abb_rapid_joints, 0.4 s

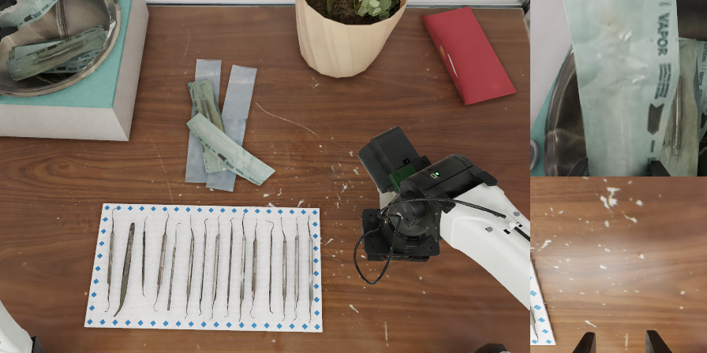R joints 28 81 57 -62 -1 29, 205 -198 88, -1 1 -100, -3 -100 0, 35. L joints 21 134 125 -43 39 83, 580 421 168, 67 -41 -62, -74 -38 -55, 41. Camera -2 -1 850, 40 -1 -92, -1 -100 1
T_ROB_R: MoveAbsJ [27.6,81.3,56.8,-62.3,-1.1,29.4], vmax, fine, tool0;
T_ROB_R: g_MoveTo 35.5;
T_ROB_L: MoveAbsJ [21.2,133.9,124.7,-42.9,38.7,82.9], vmax, fine, tool0;
T_ROB_L: g_MoveTo 40.6;

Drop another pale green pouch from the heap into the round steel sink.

T_ROB_R: g_MoveTo 35.6;
T_ROB_L: g_MoveTo 78.3;
